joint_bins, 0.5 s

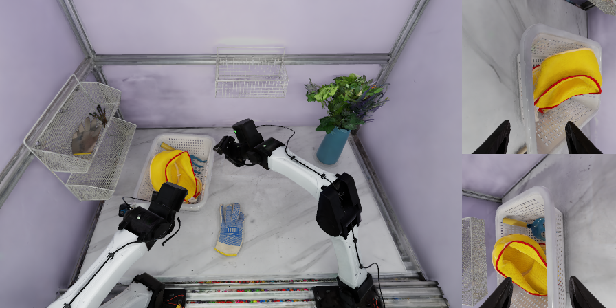R joints 38 122 110 -27 -9 60, 455 87 181, 49 60 -64, -10 -69 -72, 60. L joints -27 53 48 -52 -33 -107, 244 279 173, 65 27 -72, 76 -12 64, 59. Camera -126 63 877, 64 -1 -77, -2 -100 0

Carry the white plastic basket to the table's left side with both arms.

128 128 129 127 128 128 166 128 128 128 128 128 128 164
